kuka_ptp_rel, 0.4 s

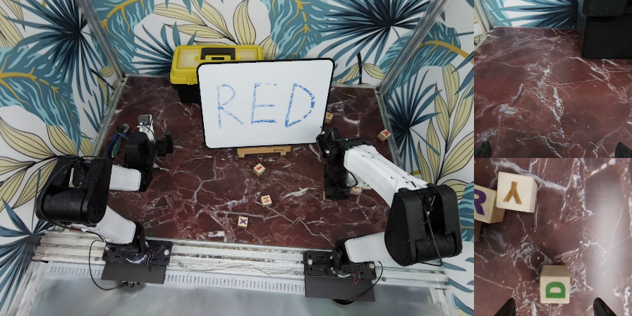R joints 13 82 50 -60 15 106, 218 -297 67, 0 -26 -97, -100 3 -1, 60. L joints 0 89 20 46 -7 -1, 381 318 85, 91 10 -39, 10 -99 -2, 93. Camera -116 2 841, 49 2 -87, 6 -100 1

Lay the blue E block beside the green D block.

R: PTP_REL {A1 -11.92, A2 -3.89, A3 -1.77, A4 0.97, A5 2.04, A6 -11.79}
R: GRIP(61.0)
